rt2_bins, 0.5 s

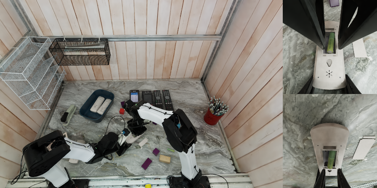R 261 -29 45, -11 18 -98, -77 -64 -3, 21. L 227 17 13, 49 -60 -63, -77 -64 1, 48. Camera -138 -68 891, 64 -1 -77, -2 -100 -1

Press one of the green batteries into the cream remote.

0 121 122 135 128 128 128 195 128 128 128 128 128 128 141
